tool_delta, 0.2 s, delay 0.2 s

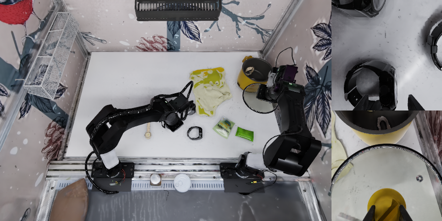R 457 761 473, 14 87 48, 96 0 -27, 28. L 37 872 371, 19 97 15, 59 1 -81, 45. Camera 931, -1 89 46, 100 1 0

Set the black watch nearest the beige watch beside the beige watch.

R554497493501498500493 L495500525500499500501
